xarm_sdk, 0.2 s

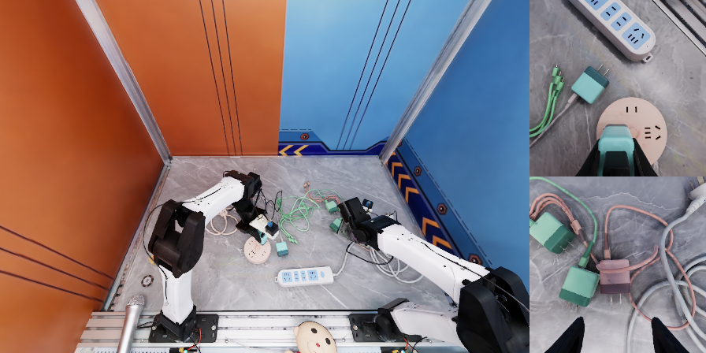R 284 -267 78, 44 -26 -86, -49 -87 1, 61. L 257 71 95, -36 -39 -85, -76 65 2, 25. Camera -57 57 793, 65 0 -76, 0 -100 0
right.set_servo_cartesian([283.7, -266.6, 78.0, 179.3, -30.7, -29.1])
right.set_gripper_position(552)
left.set_servo_cartesian([257.5, 71.3, 95.1, 178.5, -32.1, -130.0])
left.set_gripper_position(227)

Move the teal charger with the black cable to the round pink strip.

right.set_servo_cartesian([283.7, -266.6, 78.1, 179.4, -30.6, -29.0])
right.set_gripper_position(560)
left.set_servo_cartesian([258.5, 70.0, 87.2, 178.6, -31.4, -129.5])
left.set_gripper_position(0)
